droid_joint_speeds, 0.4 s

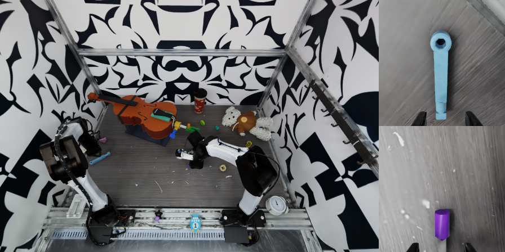R joints 38 99 63 -42 -10 -43, 259 -69 50, 6 27 -96, 99 -16 2, 36. L joints 27 109 80 -59 1 -99, 316 464 60, 1 0 -100, 80 60 1, 33. Camera -137 -39 897, 61 -1 -79, 0 -100 1

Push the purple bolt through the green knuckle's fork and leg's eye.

[0.01, 0.08, -0.05, 0.13, 0.00, 0.01, 0.60, 0.00, 0.00, 0.00, 0.00, 0.00, 0.00, 0.63]
